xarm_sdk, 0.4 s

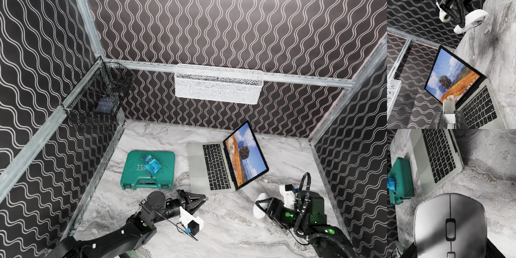R 247 -185 138, 49 59 -64, -13 -67 -73, 58. L 233 52 178, 45 -89 -11, -37 -7 -92, 13. Camera -60 76 876, 67 5 -74, 11 -99 3
right.set_servo_cartesian([246.7, -184.5, 138.0, -131.2, -14.6, -27.1])
right.set_gripper_position(529)
left.set_servo_cartesian([233.2, 51.6, 178.0, -96.8, -21.4, -150.8])
left.set_gripper_position(121)

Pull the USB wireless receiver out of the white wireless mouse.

right.set_servo_cartesian([251.3, -239.6, 118.1, -155.4, -14.4, -18.4])
right.set_gripper_position(474)
left.set_servo_cartesian([264.6, 54.3, 152.7, -107.4, -39.8, -134.3])
left.set_gripper_position(63)
